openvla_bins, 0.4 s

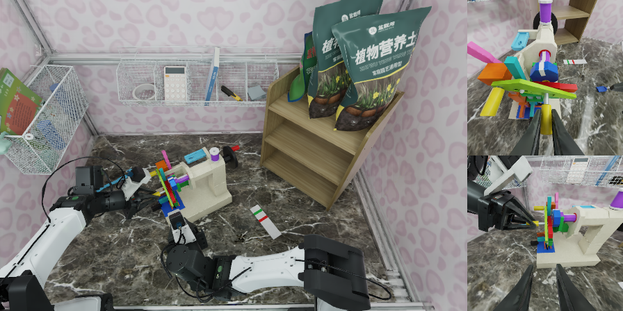R -155 195 749, -44 -49 75, 89 -36 29, 34. L -243 122 810, 75 -1 66, 51 65 -56, 13. Camera 879, -1 -64 -77

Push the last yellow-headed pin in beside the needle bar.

128 128 128 128 128 128 91 127 128 128 128 128 128 0
